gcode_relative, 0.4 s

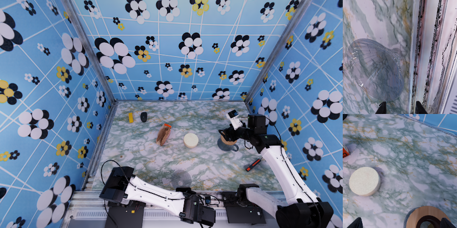R 311 -233 235, 66 38 -65, 49 -87 -1, 78. L 8 19 128, 44 0 -90, -90 -1 -44, 30. Camera -113 70 895, 62 0 -78, 0 -100 0

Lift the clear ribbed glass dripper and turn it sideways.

T1 G91 G1 X0.0 Y0.4 Z0.8 A0.1 B-0.2 C0.1 S78.4
T2 G91 G1 X17.5 Y0.4 Z-39.7 A0.8 B-0.4 C-0.3 S29.7
